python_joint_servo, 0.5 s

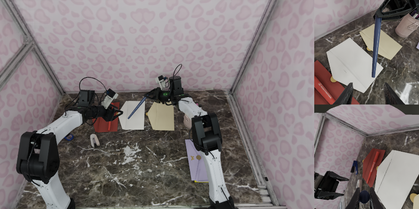R joints 15 139 114 -4 -54 39, 565 -11 168, 28 91 -29, 34 -38 -86, 17. L joints -8 107 78 -16 37 20, 471 140 162, 46 -67 -58, -73 -66 18, 48. Camera -106 -57 917, 63 -1 -78, -2 -100 0
right.servo_j([0.255, 2.427, 1.996, -0.074, -0.947, 0.689])
right.gripper.move(0.017)
left.servo_j([-0.131, 1.874, 1.357, -0.287, 0.643, 0.356])
left.gripper.move(0.048)

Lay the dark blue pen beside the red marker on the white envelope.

right.servo_j([0.280, 2.450, 2.048, -0.049, -0.953, 0.787])
right.gripper.move(0.014)
left.servo_j([-0.120, 1.847, 1.393, -0.312, 0.738, 0.419])
left.gripper.move(0.049)
